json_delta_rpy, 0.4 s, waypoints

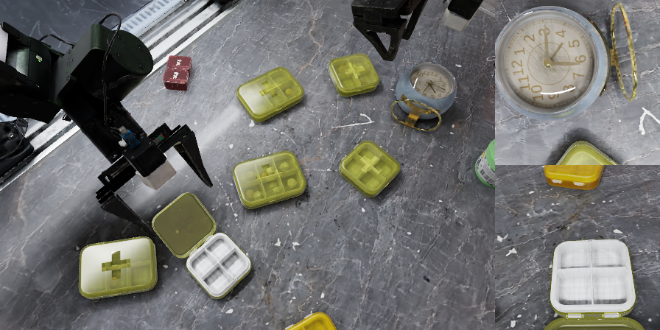R 280 -132 68, 86 -2 -51, -7 -99 -8, 92. L 349 251 108, 41 4 -91, 8 -100 -1, 49. Camera 484 -221 569, -31 34 -89, 74 67 0

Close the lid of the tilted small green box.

{"right": {"position": {"x": 0.7, "y": 0.7, "z": 1.1}, "rotation": {"roll": 0.1, "pitch": -0.1, "yaw": 0.0}, "grip": 0.99}, "left": {"position": {"x": 3.2, "y": 1.2, "z": 12.5}, "rotation": {"roll": -0.3, "pitch": -2.7, "yaw": 0.0}, "grip": 0.53}}
